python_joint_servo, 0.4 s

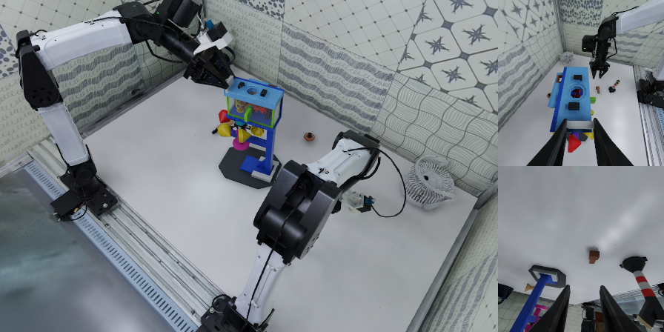R joints 1 111 90 -73 -17 62, 351 -243 103, -9 30 -95, -88 -47 -7, 38. L joints -21 91 96 -46 43 32, 360 60 334, 27 -83 -49, -95 -32 2, 34. Camera -112 -423 856, 46 40 -79, 66 -75 0
right.servo_j([0.020, 1.941, 1.568, -1.268, -0.301, 1.088])
right.gripper.move(0.038)
left.servo_j([-0.371, 1.597, 1.670, -0.811, 0.748, 0.567])
left.gripper.move(0.034)

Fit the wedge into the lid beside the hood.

right.servo_j([0.038, 1.975, 1.488, -1.211, -0.256, 1.195])
right.gripper.move(0.039)
left.gripper.move(0.000)
